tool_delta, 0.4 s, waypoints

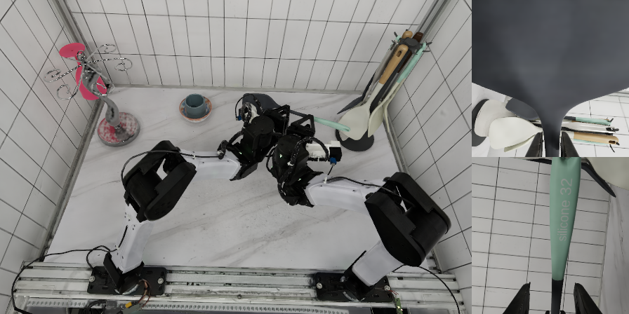R 219 619 509, 49 1 87, 10 99 -7, 34. L 163 633 568, 53 4 85, -4 -100 8, 14. Camera 850, 2 84 54, 100 -2 0

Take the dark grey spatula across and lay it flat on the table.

R536494489494510464501 L505482516517495511486
